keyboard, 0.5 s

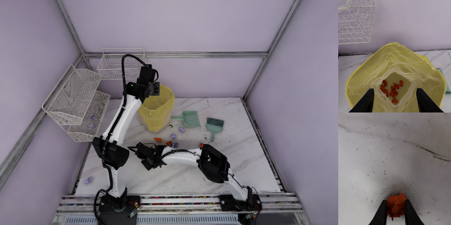R -115 883 345, -28 91 29, 69 -1 72, 23. L -97 559 624, 3 62 78, 100 1 -4, 57. Camera 904, 0 78 63, 100 0 0

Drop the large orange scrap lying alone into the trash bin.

R> d3 r12 w4 i1 j1 x19 L> a43 r8 s57 k8 e8 j4 x1
